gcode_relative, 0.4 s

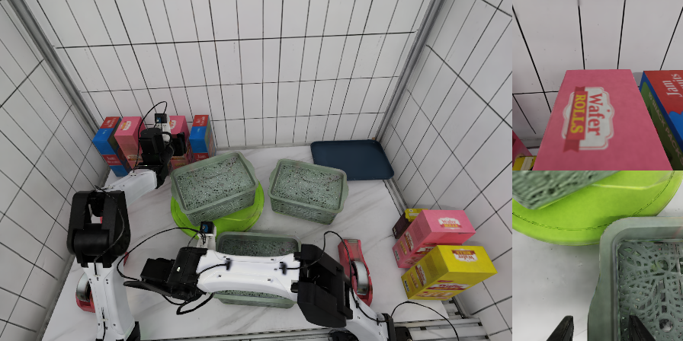R 203 102 116, 60 -9 -79, -13 -99 1, 44. L 639 251 193, 97 -6 -25, -6 -100 0, 62. Camera -94 -15 818, 66 -2 -75, -6 -100 -2

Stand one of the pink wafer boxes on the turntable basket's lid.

T1 G91 G1 X1.0 Y-48.5 Z37.4 A0.6 B2.9 C0.2 S44.1
T2 G91 G1 X1.1 Y-1.0 Z54.4 A0.1 B0.5 C0.0 S51.5
